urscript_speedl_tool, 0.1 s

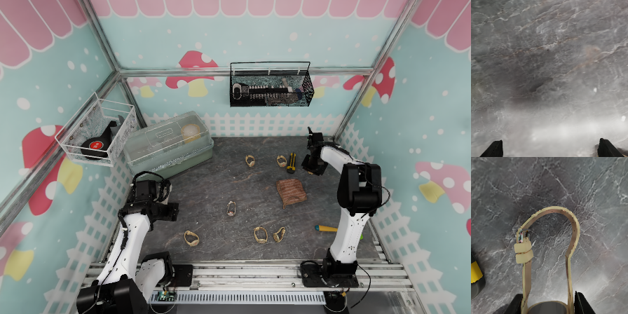R 385 794 570, 19 95 25, 82 -1 -57, 34. L -277 761 343, 4 91 42, 100 0 -9, 71. Camera 861, 0 77 64, 100 0 0

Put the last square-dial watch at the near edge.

speedl(in_tool([-0.001, 0.000, 0.004, 0.00, 0.00, 0.00]), a=5) # right
rq_move(187) # right
speedl(in_tool([0.000, 0.000, 0.000, 0.00, 0.00, 0.00]), a=5) # left
rq_move(53) # left
